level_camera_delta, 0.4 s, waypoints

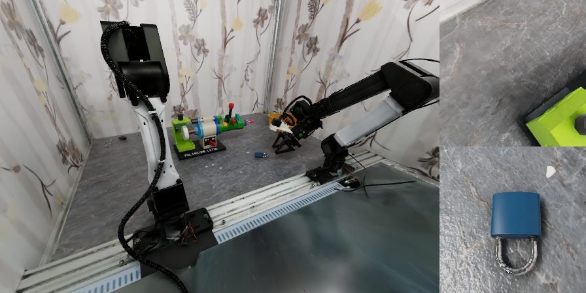R 252 386 685, -70 71 2, 7 4 100, 52. L -266 171 727, 19 71 68, 98 -7 -20, 35. Camera 430, 0 48 88, 100 0 0

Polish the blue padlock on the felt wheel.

R460508504500500501501 L500500500500500500501
